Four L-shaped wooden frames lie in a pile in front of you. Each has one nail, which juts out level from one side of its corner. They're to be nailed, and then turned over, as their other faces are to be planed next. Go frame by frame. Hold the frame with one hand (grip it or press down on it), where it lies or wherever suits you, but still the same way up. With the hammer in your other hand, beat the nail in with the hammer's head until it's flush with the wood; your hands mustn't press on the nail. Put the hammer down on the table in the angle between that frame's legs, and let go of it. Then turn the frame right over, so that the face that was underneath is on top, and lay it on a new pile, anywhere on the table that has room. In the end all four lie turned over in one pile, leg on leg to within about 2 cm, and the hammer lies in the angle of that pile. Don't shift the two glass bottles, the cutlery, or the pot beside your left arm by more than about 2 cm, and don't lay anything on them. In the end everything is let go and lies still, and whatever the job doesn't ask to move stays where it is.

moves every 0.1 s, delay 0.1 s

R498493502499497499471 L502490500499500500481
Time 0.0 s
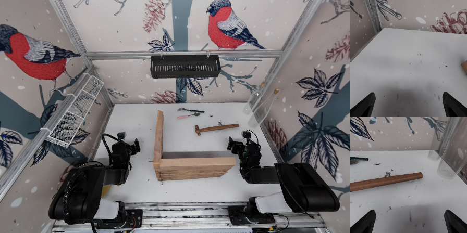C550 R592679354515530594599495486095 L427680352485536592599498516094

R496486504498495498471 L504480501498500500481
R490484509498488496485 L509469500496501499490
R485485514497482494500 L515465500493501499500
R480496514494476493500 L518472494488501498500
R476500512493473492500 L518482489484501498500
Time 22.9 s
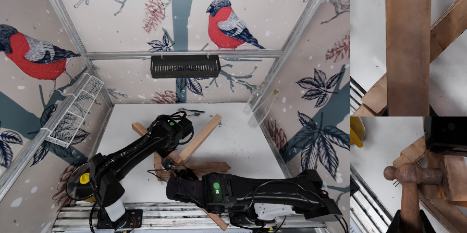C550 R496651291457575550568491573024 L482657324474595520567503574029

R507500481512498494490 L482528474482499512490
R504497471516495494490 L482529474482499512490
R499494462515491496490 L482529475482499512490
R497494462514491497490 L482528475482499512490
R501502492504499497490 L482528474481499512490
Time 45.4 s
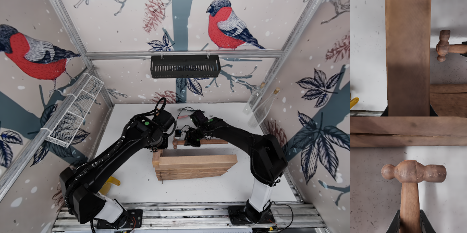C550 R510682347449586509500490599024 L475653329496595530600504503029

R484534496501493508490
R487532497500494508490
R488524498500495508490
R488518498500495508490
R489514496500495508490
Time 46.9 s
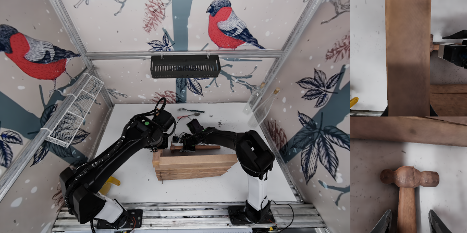C550 R506696349444582511497485599051 L475653329496595530600503504029

R501479488496497501500
R500480489496497501500
R501484488495497501500
R502486487495497501500
R502487487495497501500
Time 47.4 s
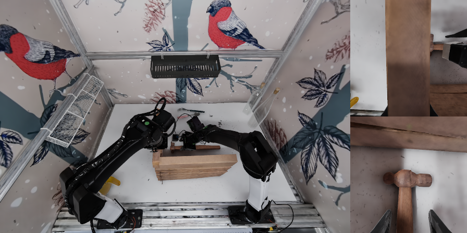C550 R505691349443582511497485599051 L475653329496595530600504504029

R502485488495497501500
R501487489496497501500
R501489489496497502500
R501493488496497501500
R501494488496497501500
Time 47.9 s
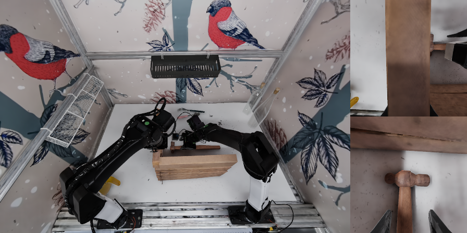C550 R505688349444582511497485599051 L475653329496595530600504504029

R501494488496497501500
R501494488496497501500
R501494490496497502500
R500496493497497501500
R500499496
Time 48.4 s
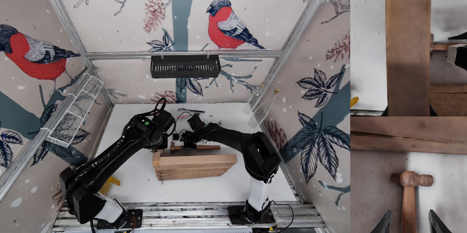C550 R506687346443582507495488599051 L475653329496595530600504504029

hold
hold
hold
R500501502
R500501502
R501502501
R501502501
R501502501
R501502501
R501502501
R501502501
R501502501
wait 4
R503488501497504502524
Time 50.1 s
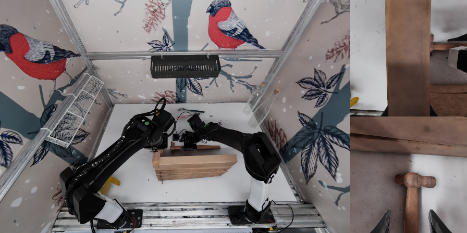C550 R505686345442581505494489599051 L475653329496595530600504504029

R507475501494507503524
R512469500489512505513
R517464501485516508500
R519465499482519510500
R519469497480519510500
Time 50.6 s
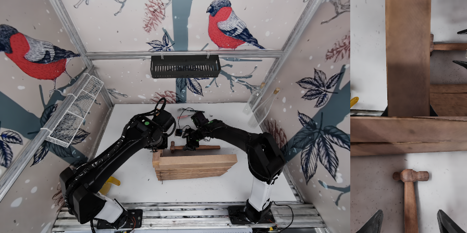C550 R510681347440579505505497600075 L475653329496595530600504504029

R518471495479519510500
R518472493478519511500
R519472492477519511500
R519473492477519511500
R519475491476519511500
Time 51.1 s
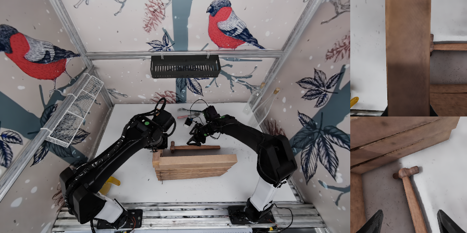C550 R519670350430572506531522593075 L475653329496595530600504504029

R519477490476519510500
R520477490475519510500
R520477490476519511500
R520476490476519511500
R519476490476519511500
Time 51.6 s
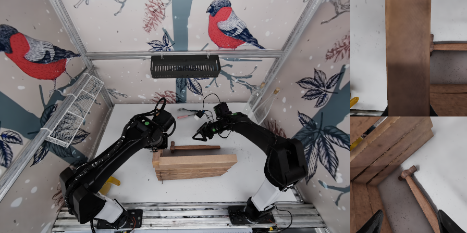C550 R527662350424564508548547574075 L475653329496595530600504504029

R518476491476518511500
R518476491476518511500
R519477492476518511500
R519477492476519511500
R519477492477518511500 L503485503502501496490
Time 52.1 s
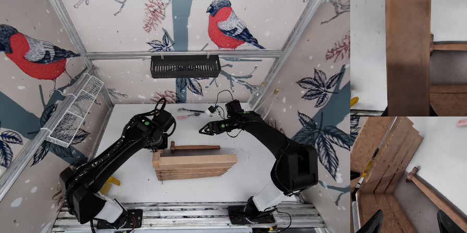C550 R536654351419557514556569547075 L475653329496595530600504504029

R518477492477518511500 L507471506503502493490
R512483491482513509500 L507470506504502493490
R512483492481513509500 L513470510507504487490
R514482492481514510500 L516478511508506484490
R518479493479516511500 L519478515510507481490
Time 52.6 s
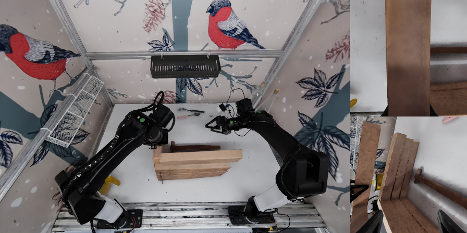C550 R542648351416551519555581522075 L478644330503594534600496501029

R520477495479518511500 L523475520514508477490
R519476494478518512500 L527476523515508475490
R518476495478518512500 L530478525516509474490
R518476495478518512500 L532479527517509473490
R518475496478518511500 L534477529518510472490
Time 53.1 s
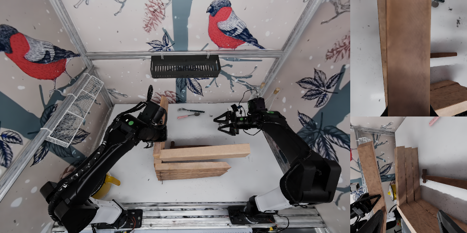C550 R552641352416546529544589487075 L483639335527585544596473493029

R508475490481512510500 L535474529520510471490
R499474485484506509500 L536469531522510470490
R493477481487502508500 L536465530523511469490
R492480481489500507500 L536461530524511469490
R489479477488500507500 L535457530525511468490
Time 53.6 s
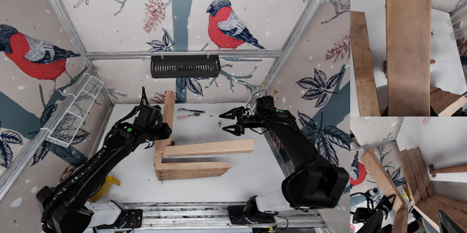C550 R554635349415544530533588465075 L490639341550570551586452481029

R487476474486499507500 L535454529525511468490
R486476474487498507500 L534452527526511467490
R488478477489498507500 L532449526526511467490
R487480475488499507500 L531449524526511467490
R486478472486499508500 L529450524526511467490
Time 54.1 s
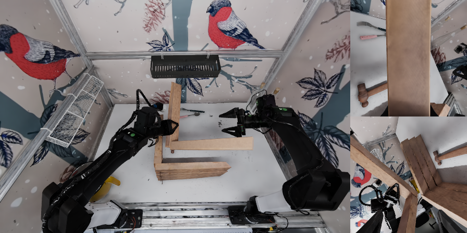C550 R551629343412542524527584453075 L499634348570543557568436465029

R484474470485499508500 L529453524525511467490
R484473469485499509500 L528456523525510468490
R485477472486499508500 L530456522524508471490
R487482476488498506500 L529454520524507473490
R489486482491498505500 L524454515522505476490
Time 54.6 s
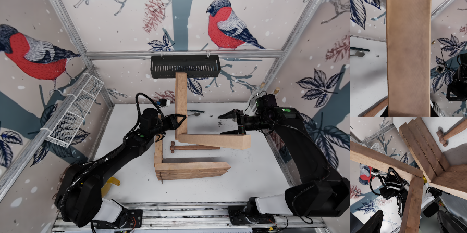C550 R546623336409538518521579442075 L509631357581515556548427451029

R488487484492498504500 L520455508520504480490
R486488484493498504500 L515454503518503482490
R485487483495498504500 L511454502517502484490
R487487485496499504500 L508456504515502485490
R489490488497499503500 L506461505514501487490
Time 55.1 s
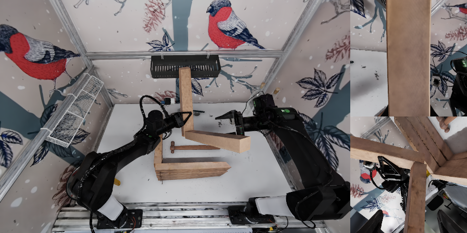C550 R542620332408536513520574436075 L515628360584500554537427442029

R490494490496499503500 L505466505512500488490
R490496491496499503500 L505469504511500489490
R490496490496499503500 L506470503510500489490
R492495490497499502500 L504470504510500489490
R494496492 L502471504510500490490
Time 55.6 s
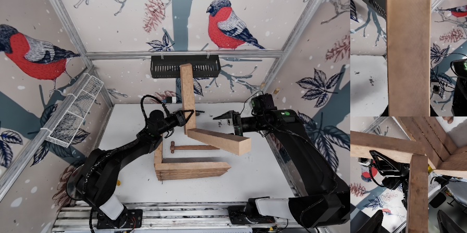C550 R538618329407534511518572433075 L518626361585494552532428439029

R496498494 L500471503509499490490
R497498495 L500472503509499491490
R497499495 L499473502508499491490
R497499495 L499473502508499491490
R498499496 L499475502508499492490
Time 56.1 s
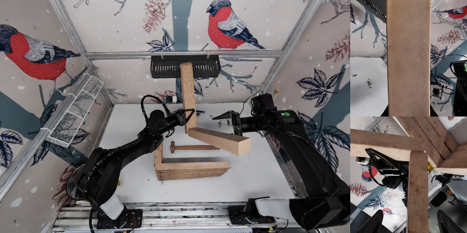C550 R538617328407534511518571432075 L518624361585490552530428437029

R499499497 L499479501507499494490
L498484500506499495490
L498490499504499497490
L499495500503499498490
hold
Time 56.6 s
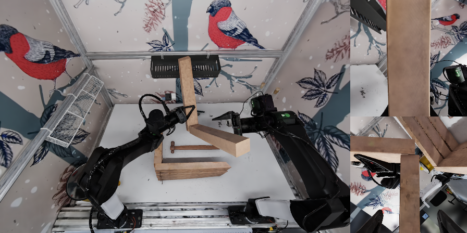C550 R538617328406533511518571432075 L518618361584481551526431433029

L500503501
L500504501
L500505501
L500504501
L500504500
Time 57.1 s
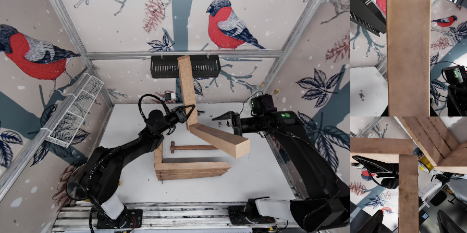C550 R537617328406533511518571432075 L518617362583480552526431432029

R486503500 L500504500
R472507499500500498500 L500504500
R463510501 L500504500
R464510510501504497500 L500504500
R474508517502507498500 L500504500
R481506519502508499500 L500504500
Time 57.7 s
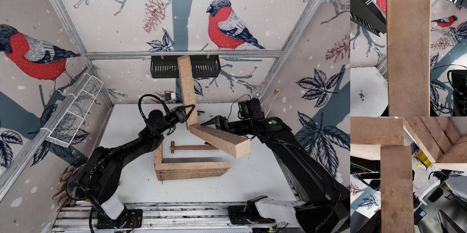C550 R524621324406534504522570432075 L518617362583481552526431432029

R490503518503507499460 L500504500
R494501515503506499460 L500503500
R498500513503505499460 L500502500
R499503508500504498464 L497500502
R500504508500504498466 L497500502
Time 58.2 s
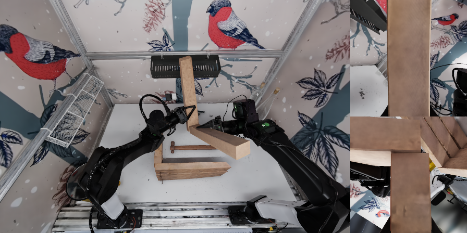C550 R521621327406533508520571433035 L519618361584482551526431433029

R501503508500504498466 L498500501
R501503508501504498466
R502503507500503498490
R502503507501503498490 L499500500500500500540
R502502507500503498490 L499501500500500500540
R502502507501503498490 L500502500500500501540
R499491505505500502490 L501508500499501503528
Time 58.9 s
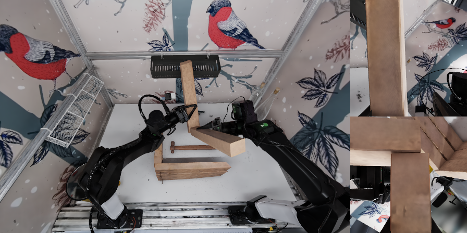C550 R522625327408537509520567429035 L519616361583479552524430433071

R499488504506500502490 L501508500500501504522
R498485503507499504490 L501509500499501504510
R498483502508498504490 L501511501498500504500
R498483502508498504490 L502511501498500504500
R506483504508497504490 L491513494498501503500
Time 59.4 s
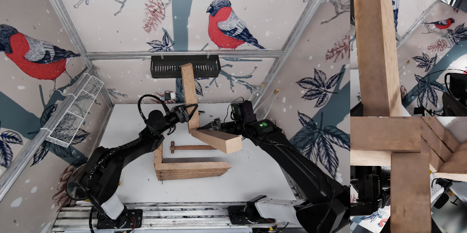C550 R522626328409540510520565426035 L518616361583478552525431432093

R513483507508497504490 L480515487497501503500
R522489510511497501490 L473516483495499505500
R527496511513495498490 L473514483494498508500
R528504508515492493490 L479514486492497512500
R528510505516489490490 L483521489488496517500
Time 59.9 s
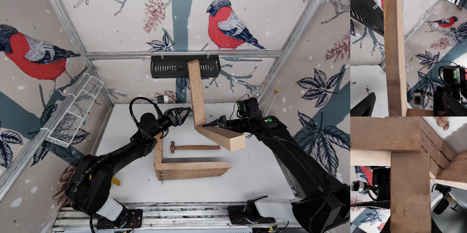C550 R530627333411543515520567429035 L509617357582483554530431434093

R528514504517487487490 L485531491484495520500
R529517504518487484490 L486539492481494522500
R530518506517487483490 L486540493480493522500
R530519508516488482490 L485536493481492522500
R530519508515488482490 L485531492482491522482
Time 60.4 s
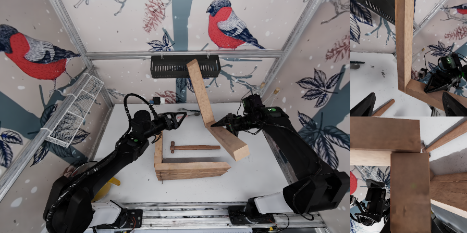C550 R544636340422560517544572445035 L502621351580511560550432446093

R531519509514488482490 L484529490483491522482
R531518509513488482490 L484530488483491522490
R531518510512489482490 L484531486483492522500
R531518510511489483490 L484531485483493523500
R531517510510489483490 L483529484483492523500
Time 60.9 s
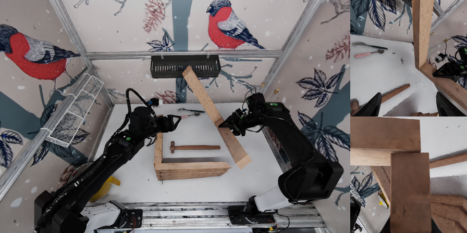C550 R558646347439576521567564463035 L495626348567538564570440462076

R532517511509490483490 L482528483484492523500
R531517512509490483490 L481528482484492523500
R530519513510490482490 L479529482483492523500
R529520516510490482490 L478528482483492523500
R528524516511491481490 L478529482482492524500
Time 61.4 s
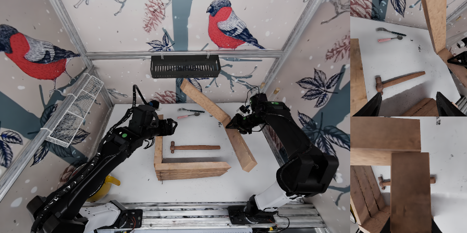C550 R572654354458587527585548479035 L489629342550561562585454476076

R528529515510492481490 L478533482481491526500
R527534513509494480490 L477534481480491527500
R526533513509495479490 L475533479481491527500
R525531516511495479490 L474534479481490526500
R524528517512495480490 L475534479481490525500
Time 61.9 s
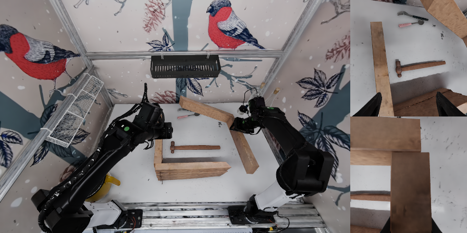C550 R583666360480591536597524493035 L483635336527580553596476488076

R517518514510497486490 L480530484485492520500
R515513513510498488490 L483529486486492518500
R512510513510499489490 L485528488488493516500
R512511511509499490490 L488526489489493515500
R510509508507499491490 L489524491490494513500
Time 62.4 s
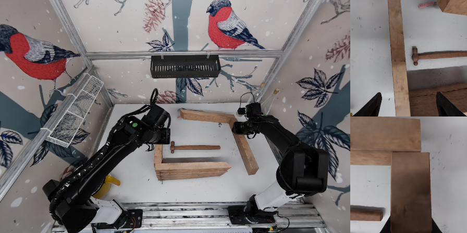C550 R589674364494590544600506500035 L478642332509589544600492496076

R507506507506500494490 L491521492492494511500
R505505506505501496490 L492519494493495509500
R503506504504501497490 L494518494494496509500
R503508502503501498490 L494519494494496509500
R502509501503502498490 L494521494494496509500
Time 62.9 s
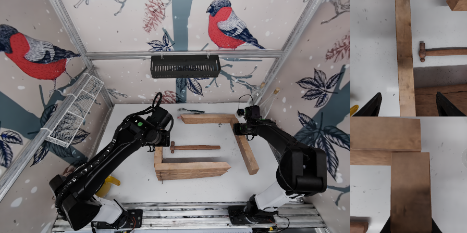C550 R592677366501587549600497503035 L476645331502592540600499499076

R502509501502502498490 L494522494494496509500
R502506501502502499490 L494521494494497508500
R500503501 L494520494494497508500
R499502501 L495518494494497507500
R499503499500503502490 L495517494494497507500
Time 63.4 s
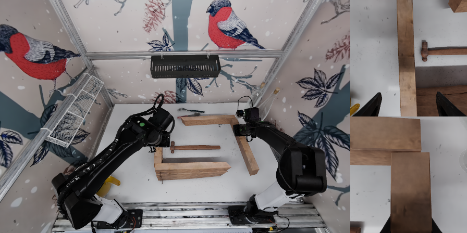C550 R593679367504586551600493504035 L476647331499592539600501500076

R499504498500503502490 L495517494494497507500
R498504498499503502490 L495516494495497507500
R499503498499503502490 L496514495495498506500
R499501499500503502490 L496509496497499504500
R499501499 L497503498
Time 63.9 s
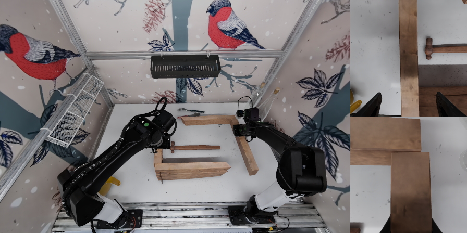C550 R593679367504586551600494503035 L475651330493594534600507501076

R499501499 L498500499
hold
hold
hold
hold
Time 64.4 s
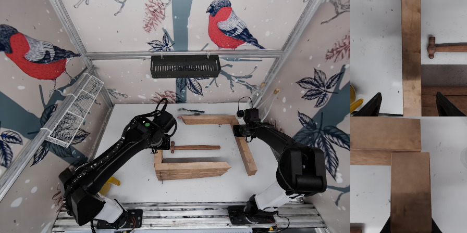C550 R593680367504586551600495501035 L475651329492594534600508502076

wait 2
R499513498499500499490 L501507506501499499500
R498526496498500498490 L501515513501499498500
R499536496 L501525513
R500540498 L502530512
R502531502 L503531510
R502519506 L505528509502500497500
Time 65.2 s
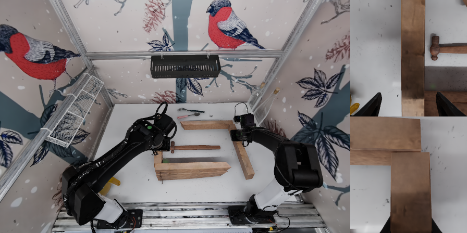C550 R592693364505588547600494502035 L474661330490594533600509503076

R501506508504501499490 L506521510503500497500
R501500508504500499490 L505517509503500497500
R501501504 L505511509503500497460
R501502501 L504509508502500497460
R501503499 L503504507502500497460
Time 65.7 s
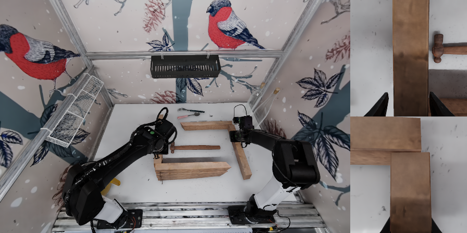C550 R592694366505586551600493501034 L475667331492594534600508503037

R501504499 L502503506501500498462
R501504499 L501502505501500499466
R501503499 L501501505501500499466
R501502499 L501501505501500499466
L501501505
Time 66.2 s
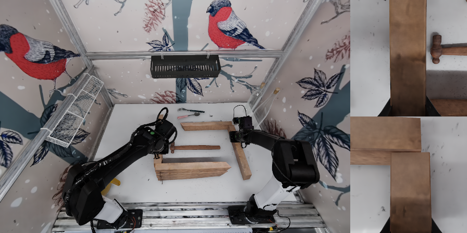C550 R592695366506586550600493501034 L475667331492594534600507503034

R501505500 L501501505
R500509500 L501501505
R500511500 L501501505
R501513499 L501501505
R501511499499501499518 L501501504
